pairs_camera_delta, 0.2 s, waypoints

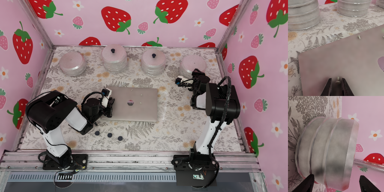R 297 -120 1022, 10 -66 75, 5 -75 -66, 71. L -181 22 982, 43 -48 77, 88 42 -23, 17. Camera 891, 2 -50 -87

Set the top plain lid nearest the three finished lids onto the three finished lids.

R: position x=+0 y=+1 z=+0 rotation rx=-0.6 ry=+0.2 rz=+0.2 grip=-17 | L: position x=+1 y=+1 z=+0 rotation rx=-0.5 ry=-0.1 rz=+0.1 grip=-13
